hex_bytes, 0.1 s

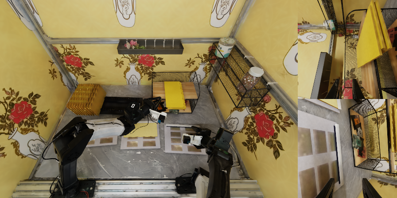R 244 679 324, -33 54 77, 13 -78 61, 43. L 54 571 466, 75 -2 66, 1 100 3, 18. Camera 799, 0 77 64, 100 1 0

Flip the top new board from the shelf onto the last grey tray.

8008008008008008008017D587885B800800800C7E
